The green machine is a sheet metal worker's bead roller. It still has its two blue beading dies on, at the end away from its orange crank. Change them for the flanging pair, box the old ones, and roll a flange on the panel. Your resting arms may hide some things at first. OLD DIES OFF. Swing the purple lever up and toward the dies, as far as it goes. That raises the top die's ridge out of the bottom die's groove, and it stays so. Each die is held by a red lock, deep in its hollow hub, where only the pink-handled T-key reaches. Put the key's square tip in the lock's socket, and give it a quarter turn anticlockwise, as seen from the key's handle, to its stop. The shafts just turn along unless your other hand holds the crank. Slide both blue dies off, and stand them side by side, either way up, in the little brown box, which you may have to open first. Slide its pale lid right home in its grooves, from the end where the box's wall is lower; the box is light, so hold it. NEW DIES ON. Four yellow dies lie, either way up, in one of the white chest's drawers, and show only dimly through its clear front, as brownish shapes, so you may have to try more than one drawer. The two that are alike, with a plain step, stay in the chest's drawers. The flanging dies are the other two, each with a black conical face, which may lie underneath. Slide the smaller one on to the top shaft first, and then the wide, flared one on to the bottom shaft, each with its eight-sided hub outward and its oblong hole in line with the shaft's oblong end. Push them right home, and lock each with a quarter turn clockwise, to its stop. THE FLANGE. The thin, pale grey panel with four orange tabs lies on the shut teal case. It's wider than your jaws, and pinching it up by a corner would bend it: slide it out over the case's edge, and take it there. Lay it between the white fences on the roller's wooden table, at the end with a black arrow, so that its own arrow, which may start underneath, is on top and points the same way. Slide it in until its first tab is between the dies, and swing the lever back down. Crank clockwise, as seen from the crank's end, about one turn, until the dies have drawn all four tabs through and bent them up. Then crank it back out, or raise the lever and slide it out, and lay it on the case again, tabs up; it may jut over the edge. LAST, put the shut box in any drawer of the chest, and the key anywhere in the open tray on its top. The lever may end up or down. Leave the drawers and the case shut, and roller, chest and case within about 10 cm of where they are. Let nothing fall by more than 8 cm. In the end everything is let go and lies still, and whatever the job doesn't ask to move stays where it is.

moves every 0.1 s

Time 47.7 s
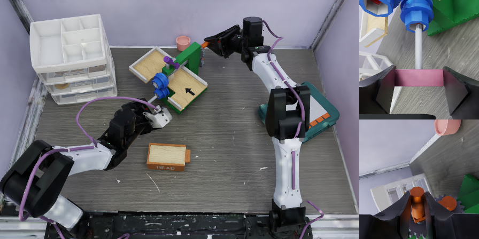C560 R526704447445542572530590470018 L471716384541531586551570450064

L501497502
L501497502
L500498502
hold
hold
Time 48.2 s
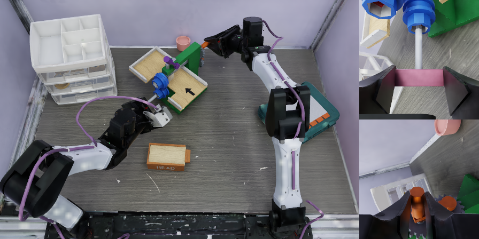C560 R526704447445542572530590470018 L472715384541530586551571451064

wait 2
L502500502
L504500504
L506500506
L505501505
L502500504
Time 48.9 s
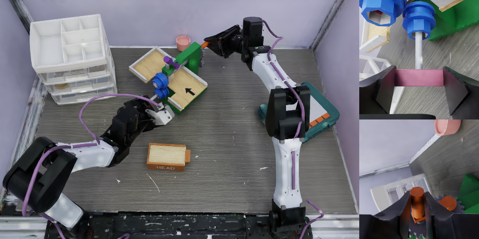C560 R526704447445542572530590470018 L473715386542530586551571451064

hold
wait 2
L500500501496499495490
L500500501491499491490
L501500502486500485490
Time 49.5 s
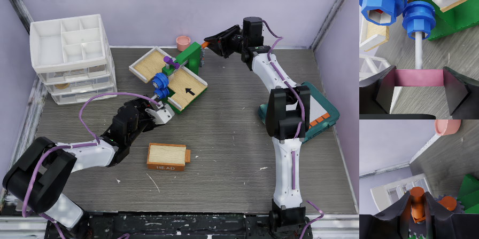C560 R526704447445542572530590470018 L474715386541532585554567449064

L502500501482501482490
L502500502480502479490
L502499501479502478490
L502500501479502477490
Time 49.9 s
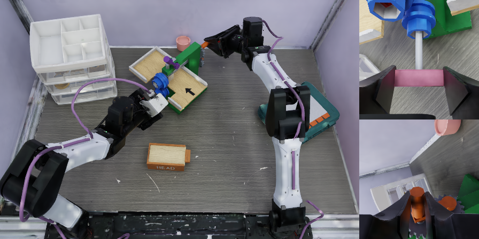C560 R526704447445542572530590470018 L473715386547539579563548439064

L502499501479502476490
L502498501480502476490
L502498501480501476490
L502498501480501477490
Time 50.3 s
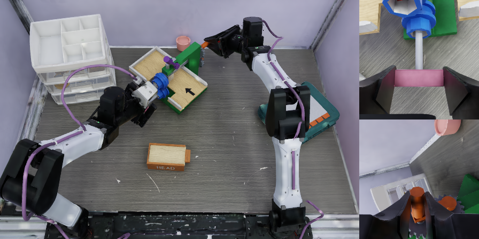C560 R526704447445542572530590470018 L473716386556543571570521432064

L502498501480501477490
L502498501480501477490
L502498501481501477490
L502498501481501478490
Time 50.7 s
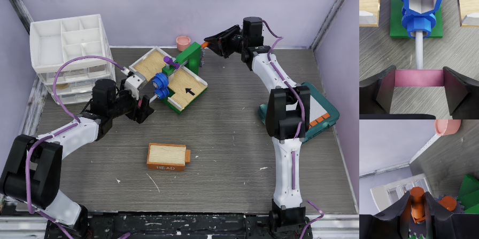C560 R526704447445542572530590470018 L472716387565543562572492431064

L502498501481501478490
L502498501481500478490
L502498501481500478490
L502498502481500478490
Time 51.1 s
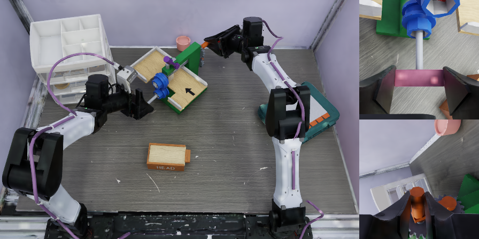C560 R526704447445542572531590470018 L472716387574540554567465435064

L502499502481501478490
L502499502481501478490
L501499502481500479490
L501499502482500479490
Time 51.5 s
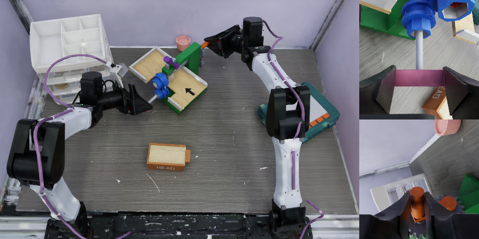C560 R526704447445542572531590470018 L472716387582534546557439444064

L501499502482500479490
L501499502481500479490
L501499502481500480490
L501499502482499481490
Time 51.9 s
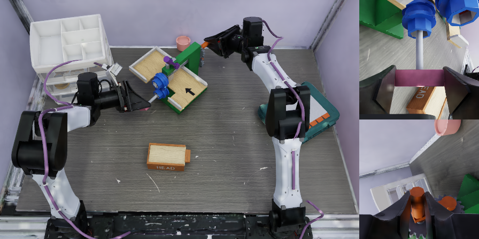C560 R526704447445542572531590470018 L472716387588525540542420457064

L501499502483499482490
L500499503488498488490
L500499503492498492490
R498500498 L500499502495497496490
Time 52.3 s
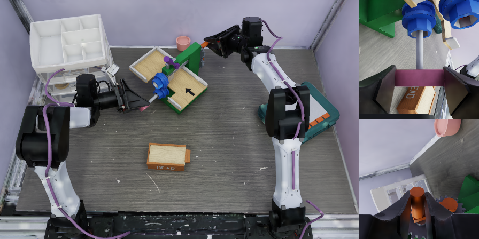C560 R526704447446542573531590470018 L472717387591518537532412465064

R498500497 L500499502496497498490
R498500497 L500499502497497499490
R498500497 L500499502497497499490
R498500497 L500499502497497499490
R498500497 L500499502497497499490
R498500497 L500499502497497499490
R498500497 L500499502497497499490
R498500497 L500499502497497499490
R498500497 L500499502497497499490
R498500497 L500499502497497499490
R498500497 L500498502502497503490
R498500497 L500498502507496508490
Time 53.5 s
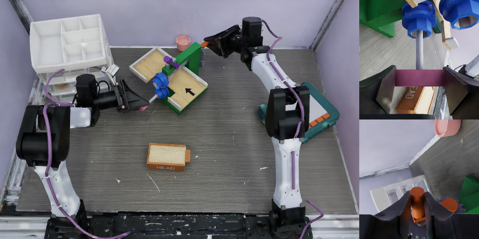C560 R526704447447542573531590470018 L472717387591518537532412466064

R498500497 L500498502511496512490
R498500497 L500498502514496516490
R498500497500498500514 L500498502512496514490
R498500497500498500508 L500498502509497510490
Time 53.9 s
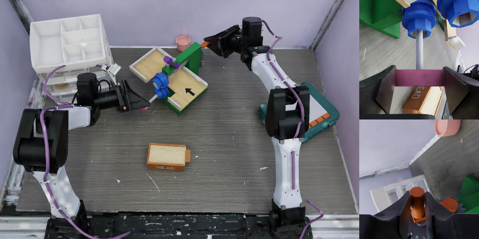C560 R526705446446543572531590469023 L472716387589523540540418459064

R498500498500498500506 L500499502506497507490
R499494502 L500499502505498505490
R501495503 L500498502504498504490
R501495503 L500498502503497504490
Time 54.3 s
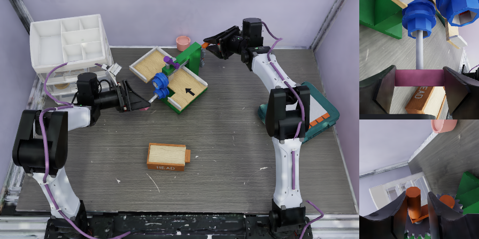C560 R526705446445544571530590468026 L472716387588525541542420457064

R501495503 L500498502502497503490
R500495503503500499514 L493499495502498502490
R501495503503500500514 L485500488
R508489494503501500511 L477501479503500502490
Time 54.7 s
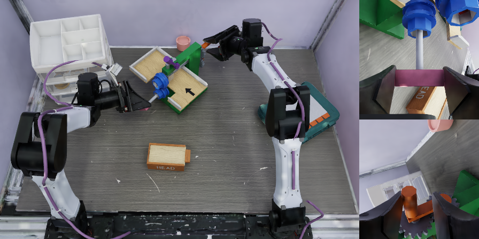C560 R526706445445546570532589467039 L471716387586527543546423456064

R514481487504501501500 L471503470503501502490
R519474479504501501500 L476509473507504506490
R522469473504500501500 L488515477511508509490
R522462472506501497500 L501521480513512513490
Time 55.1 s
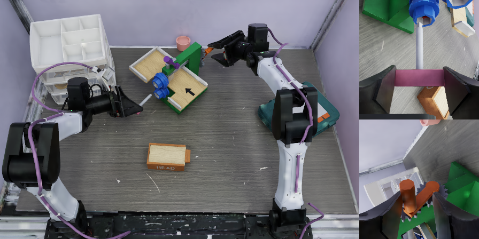C560 R531707438446548569532588464040 L464716384583530548554434448064

R522456470508502492500 L504526482514512514490
R519455467508503488500 L506526481515513515490
R518459465508503485500 L506525481515513516490
R510471464507504483500 L505524483516513516490
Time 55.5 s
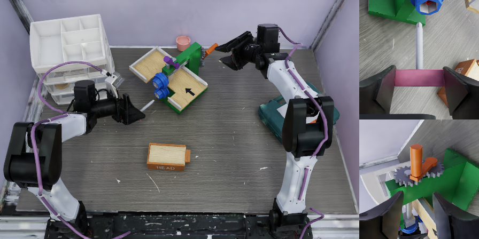C560 R536697426451551570541585466040 L466722383581537546559454433064

R501484463505504482500 L505523483517512516490
R490497466504504482500 L505524483517512516490
R478502467503503483500 L504524484517512516490
R475503470504503483500 L505521487518512516490
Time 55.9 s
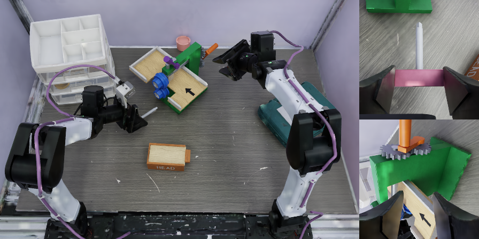C560 R532699413460560570555577466040 L468729381577544546559479422064

R479502471505504484500 L505519489519512516490
R485500471507505484500 L504524491515510512490
R488498471508505484500 L502528492512509508490
R491497471508505483500 L501531494507506503490
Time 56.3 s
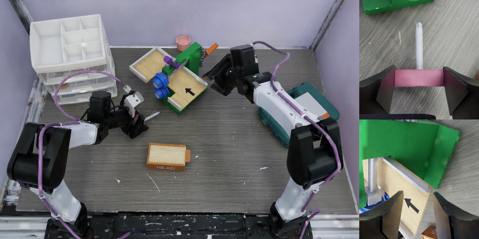C560 R525704401469566569567566467040 L468734380573548548555501416064

R492497471509505483500 L501535492502505500490
R495498469509505483500 L503527490499505498490
R499500467509505483500 L504515490499505496490
R502499467510504483500 L505506490499504495490
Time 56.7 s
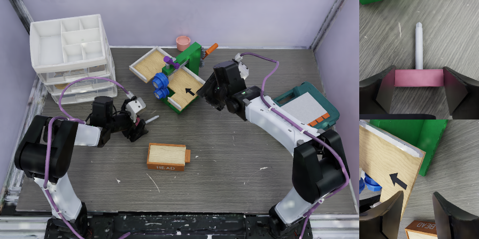C560 R520707388479568570578555471040 L468740381572549549554505416064

R505499468511504483500 L505506489498504495490
R508499467512504482500 L504508486496504496490
R510499467513505482500 L504509485495504496490
R514498468514505482500 L504509486495504496490
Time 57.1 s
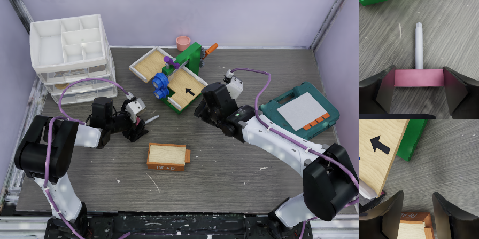C560 R520711374488567574588541477040 L468741380572548549554505416064

R517497469515505482500 L504506489496504496490
R521497470516504481500 L504502493497503496514
R523496470517504481500 L503502494497502497506
R516496470517503480500 L502502495498501499518
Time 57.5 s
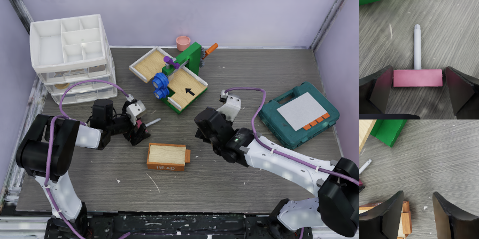C560 R524714361497560580595526484040 L470742378576547546551502414073

R508496471517502480500 L500502497498500500510
R494495479514502483500 L495487495499500500510
R487497485510503486500 L491473493499501501500
R488497494508505490500 L490467491
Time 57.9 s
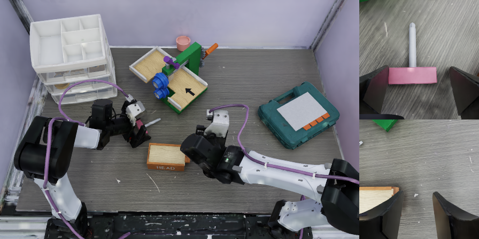C560 R520716351502554584599509492040 L469739376576547544550499413083

R481495497507505494500 L495459485501508502500
R476492497507503496500 L501461478501514503500
R476491498507503498500 L505469478500516503500
R476499496507503498500 L508470473501518503506
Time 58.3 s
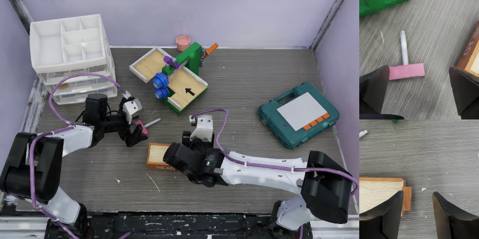C560 R513717348503554584600502495040 L469729371580548536541500409083

R478507496507503498500 L511471467501520502506
R483506498507503499500 L510476471501517502500
R489512501507504501500 L516476469501520501500
R494514506508505503500 L520479466501522501500
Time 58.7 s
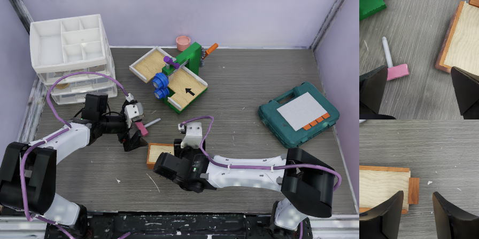C560 R508723345504554584600497497040 L472724363584549523526500403088

R495509507508505504500 L525483460501524501500
R497506506508504504500 L525485459501524501500
R497498506508504504500 L518486469502519501500
R496494506508504505500 L514493476502516500500
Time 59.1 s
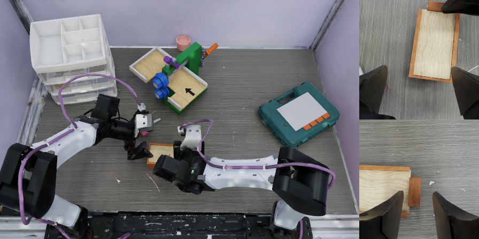C560 R508726345505554584600497496040 L479723352586550504506498400088

R497493506507504504500 L511498481503513500500
R498494505507504504500 L511502481502512499500
R499495505506504503500 L509502486502509499500
R500497504505503502500 L504507490500506500500
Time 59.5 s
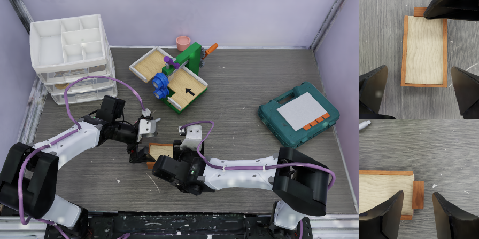C560 R507725346505550587600501494040 L482723349587550497497501400088

R501499502503502500500 L501510492500504500500
L501512494500503500500
L502511495501503500500
L503508498502503499500
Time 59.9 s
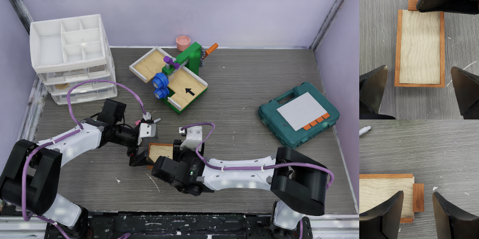C560 R507725347506548588600501492040 L482727347586551496496499400088

L503507499502503499500
L502507499502503499500
L502505499502502499500
L502502498502502499500
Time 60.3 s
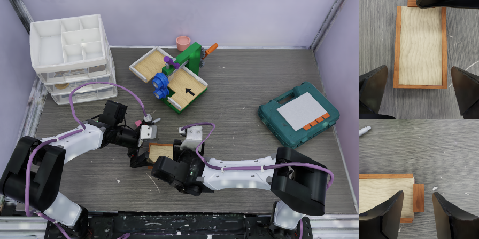C560 R507725347506548588600501492040 L482730347586551495495499400088

L502500498502502499500
L502498499
L502498498
L502499498
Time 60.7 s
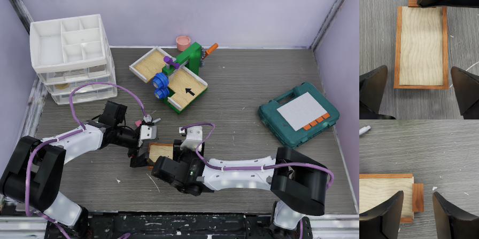C560 R507725347506548588600501492040 L482730347586551496495500400088

L502498498
L501499498
L501499498
hold
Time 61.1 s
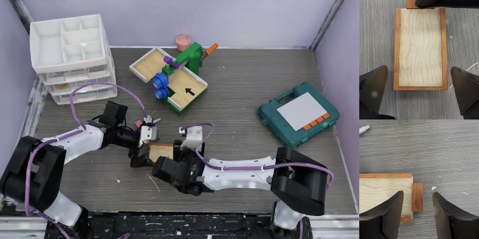C560 R508725347507548588600500492040 L482729347586550495494501400088

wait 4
R499505501 L499504499
R498510501 L499508499
R498514501 L499512499
R498516501 L499514501
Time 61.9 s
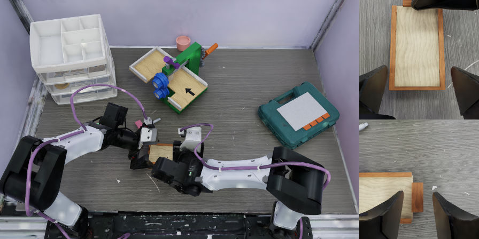C560 R508727347507548587600499492040 L482731346586550494493500400088

R499515501 L500515503
R498512501 L500515504
R497508501 L500511505
R497505501 L500506505
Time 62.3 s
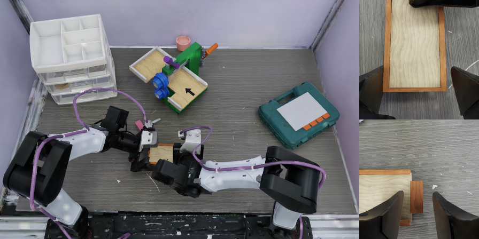C560 R508730347507548587600499492040 L482735345586551493493499400088

R498503501 L500502505
R499503501 L500501504
R500503500500500501488 L500501504
R500503500500500501488 L500501503
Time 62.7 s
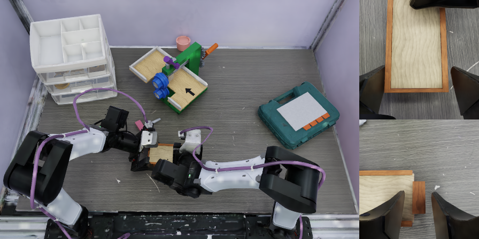C560 R507730347506548588600501492033 L482735346586550494493500400088

R501503500499500500491 L500501503
R502503500 L500502502
R502502499
R502502499
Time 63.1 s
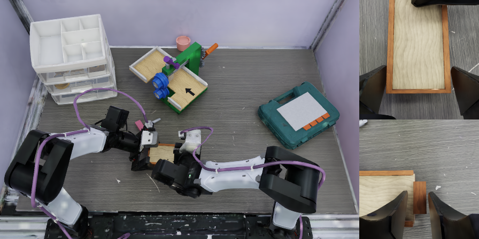C560 R507730347506547588600502492029 L482736346586550494493501400088

R502502499499499499479 L500500499499500500476
R502502499499500499479 L500500499500500500476
R502502499499500499486 L500500499500500500483
R501502499499499499492 L500500499499500500489
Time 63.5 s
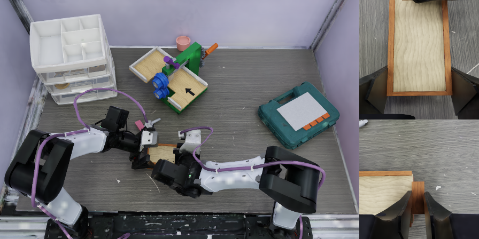C560 R507730347506547588600502493017 L483736346586550494493501400076

R502502499499500499492 L499500500499500500489
R502502499499500499492 L499500500500500500489
R501502498
R501502499
R507502498
R513502499
R520502497
R527502497
R538502496498500497490
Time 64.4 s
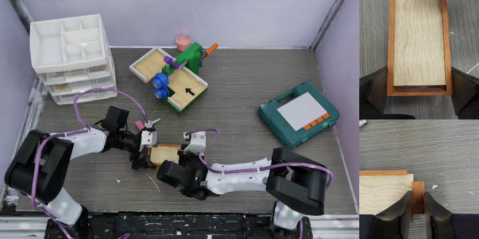C560 R510730346503547588600505494017 L483735346587549493492500400076

R545501497498500496490
R549501498499500495490
R549500498499500495490 L498502502
R547499499500500495490 L498502502
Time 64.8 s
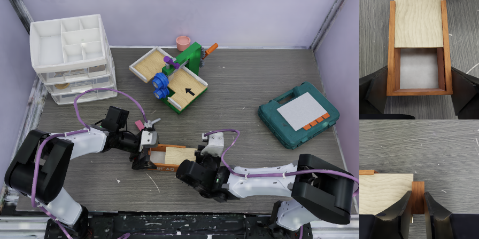C560 R523731345503549587600506493017 L483735346587548493492500400076

R547498499500500495490 L498502502
R533497501501500495490 L498503502
R528496501502500495490 L498503502
R523495502502499496490 L498503502
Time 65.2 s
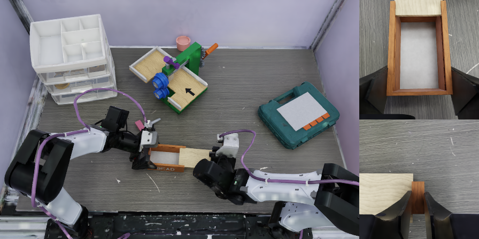C560 R533732344504550587600504493017 L483735346587548492491500400076

R527495502502500496490 L498503502
R522494502502500496490 L498502502
R517493502502500497490 L498502502
R511491504 L498502502
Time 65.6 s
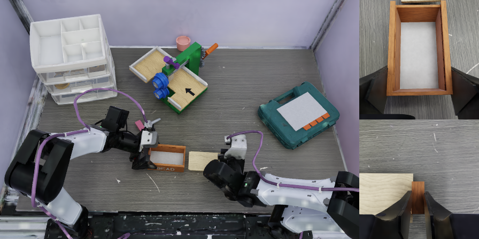C560 R541734342506552585600497495017 L483735346587548492491500400076

R509487506504501502490 L498502502
R506485508505502504490 L498502501
R505486508506502504490 L498502501
R505487508506502504490 L499501501
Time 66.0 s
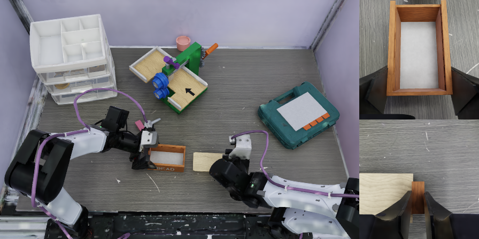C560 R545734342506553585600496495017 L483735346587548493492500400076

R506486507506502504490 L499501501
R502484509506502505490
R499484509506502505490
R497486509506502504490
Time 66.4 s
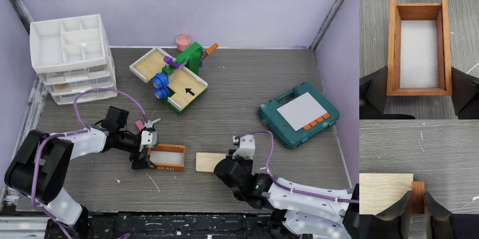C560 R546734342506553585600497495017 L483736346587550494492500400076

R497487508506502503490
R496486509506502504490
R496486509506502504490 L501499499
R496486509506503504490 L501499499
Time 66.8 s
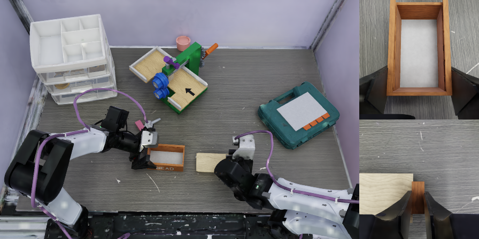C560 R547734342505552585600497496017 L482736346586550494493501400076

R496487508506503504490 L501499499
R497489507505502503490 L501499499
R497490506504502503490
R498492504503502502490
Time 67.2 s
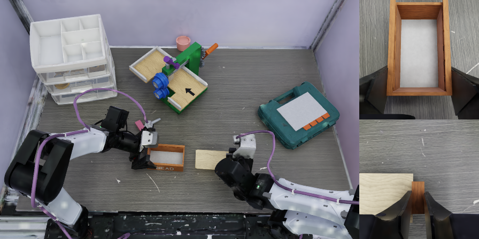C560 R546732343505549587600499494017 L482736346586550494493501400076

R498494503
R499497502
hold
R500502499
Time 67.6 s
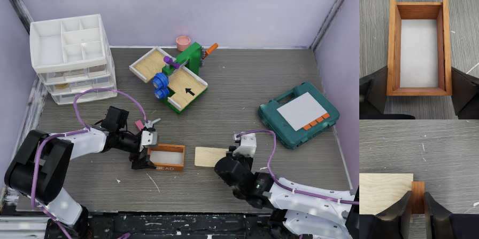C560 R546730344506548588600500493017 L482736346586550494493501400076

R500503499
R500503499
R500502499
hold
hold
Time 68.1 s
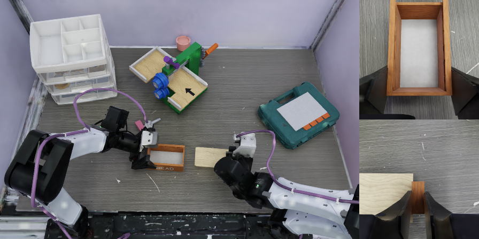C560 R546731344506548588600500493017 L482736346586550494493501400076

hold
R512495496497500496490 L501499500499500500514
R524490494494501491490 L501499500
R535485491491502487490 L501499500499500499511
